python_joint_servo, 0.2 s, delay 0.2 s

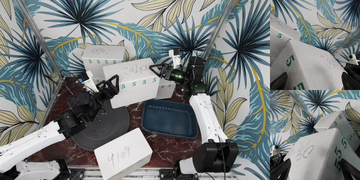R joints 0 83 85 -11 -60 34, 394 -158 424, 50 86 -9, 60 -41 -69, 94. L joints -53 69 65 8 -34 -40, 314 50 426, 94 -33 4, -28 -69 67, 94. Camera -109 -55 877, 63 -1 -78, 0 -100 2
right.servo_j([0.000, 1.447, 1.476, -0.194, -1.041, 0.601])
right.gripper.move(0.094)
left.servo_j([-0.918, 1.203, 1.131, 0.142, -0.588, -0.691])
left.gripper.move(0.094)

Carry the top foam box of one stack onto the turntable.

right.servo_j([0.246, 1.442, 1.552, -0.391, -1.016, 0.432])
left.servo_j([-0.823, 0.955, 0.982, 0.023, -0.276, -0.708])
